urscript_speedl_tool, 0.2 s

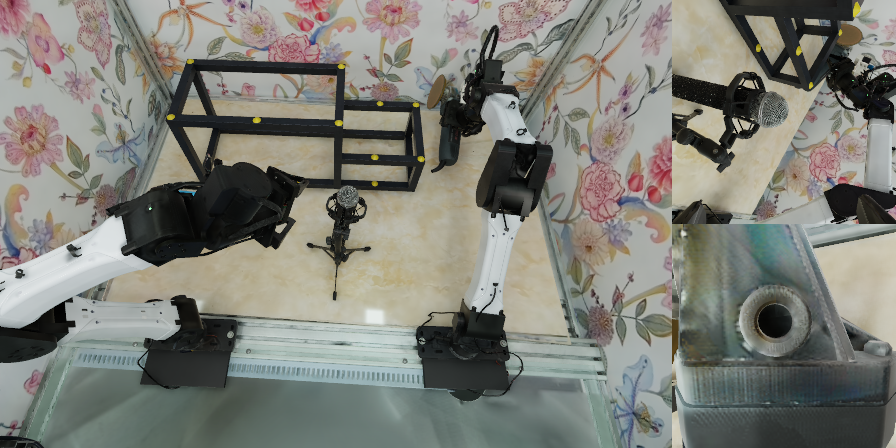R 337 758 738, -11 85 52, 97 21 -14, 56. L -68 540 337, 53 60 61, 34 -80 49, 80. Camera 848, 1 88 48, 100 -1 0

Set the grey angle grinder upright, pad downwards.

speedl(in_tool([-0.026, 0.029, -0.133, -0.30, 0.03, -0.04]), a=5) # right
rq_move(211) # right
speedl(in_tool([0.000, 0.000, 0.000, 0.00, 0.00, 0.00]), a=5) # left
rq_move(38) # left
